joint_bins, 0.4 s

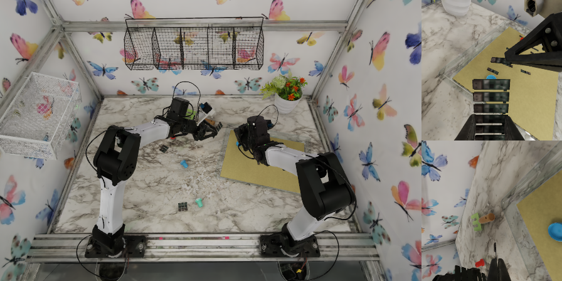R joints 20 95 49 11 -1 76, 424 -146 123, 77 30 -55, -43 -39 -81, 1. L joints -26 125 88 -5 47 15, 428 -39 117, 14 -87 -47, -92 -29 27, 31. Camera -142 -29 878, 57 0 -82, 0 -100 0

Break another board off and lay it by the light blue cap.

111 131 98 131 112 136 0 128 128 128 128 129 128 55
